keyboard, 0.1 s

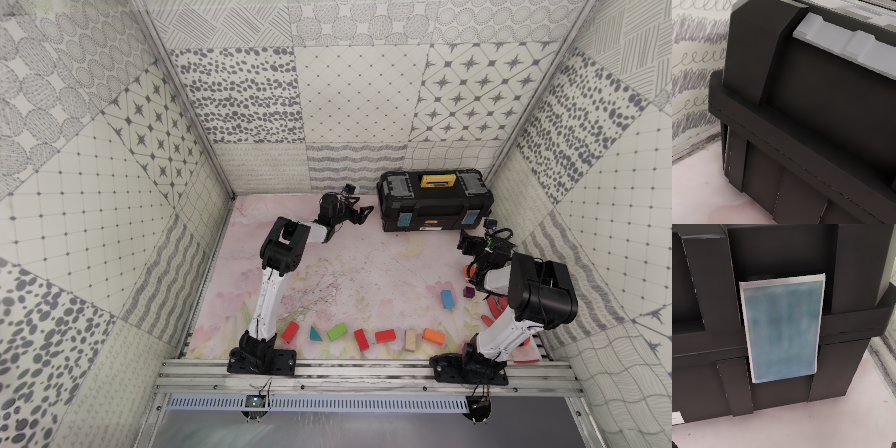R 482 780 552, 17 27 95, 98 0 -18, 79. L 92 778 702, 79 15 59, 61 -18 -77, 79. Camera 895, -2 79 61, 100 2 0

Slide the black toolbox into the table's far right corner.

esc
